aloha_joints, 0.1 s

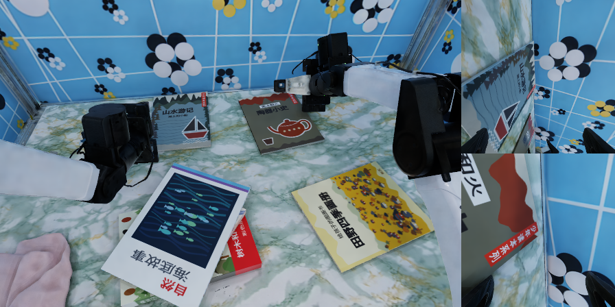R joints 5 150 124 -14 -1 -84, 678 -251 47, 76 6 -64, 65 -5 76, 93. L joints -16 115 55 40 -7 -95, 516 175 97, 93 -14 -35, 35 -1 94, 93. Camera 21 3 542, 65 -2 -76, -7 -100 -3
[-0.278, 2.009, 0.964, 0.705, -0.128, -1.662, 0.99, 0.079, 2.623, 2.169, -0.249, -0.010, -1.472, 0.99]

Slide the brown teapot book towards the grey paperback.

[-0.278, 2.009, 0.964, 0.705, -0.128, -1.662, 1.00, 0.124, 2.679, 2.244, -0.318, 0.012, -1.458, 1.00]
